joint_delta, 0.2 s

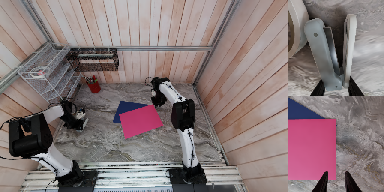R joints 17 134 122 -78 0 -1, 435 -175 87, -1 0 -100, 31 -95 0, 31. L joints 18 104 63 -49 0 29, 292 401 29, -1 0 -100, -19 -98 0, 38. Camera -51 -59 800, 64 -1 -77, -2 -100 0

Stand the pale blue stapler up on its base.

R500500500500500500499 L498498505494500498462
